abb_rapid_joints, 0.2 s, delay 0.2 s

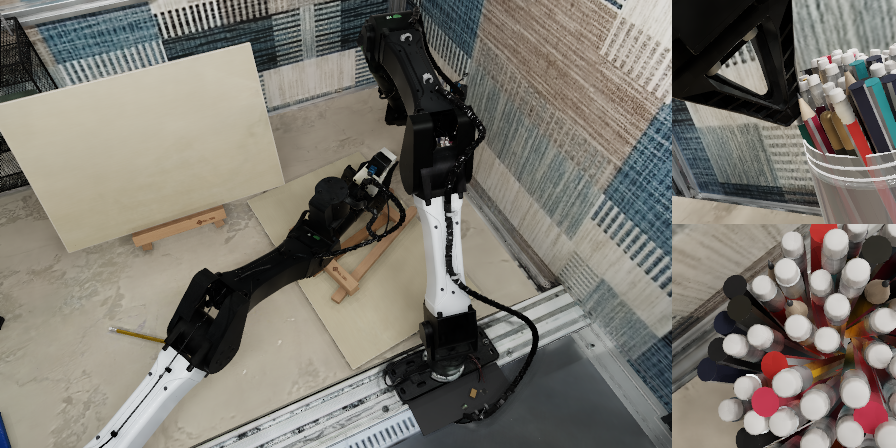R joints -10 127 132 -93 28 118, 407 -459 178, -7 -47 -88, -79 56 -23, 11. L joints -62 167 141 32 2 17, 361 -369 146, 45 -89 10, -84 -46 -29, 21. Camera -209 -4 863, 54 -24 -81, -40 -92 0
T_ROB_R: MoveAbsJ [-9.9,127.0,131.9,-93.0,28.5,117.8], vmax, fine, tool0;
T_ROB_R: g_MoveTo 11.0;
T_ROB_L: MoveAbsJ [-61.5,166.7,140.7,32.2,1.6,17.4], vmax, fine, tool0;
T_ROB_L: g_MoveTo 20.8;

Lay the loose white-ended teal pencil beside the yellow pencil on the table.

T_ROB_R: MoveAbsJ [-9.8,127.1,131.8,-93.1,28.6,117.8], vmax, fine, tool0;
T_ROB_R: g_MoveTo 2.4;
T_ROB_L: g_MoveTo 20.0;
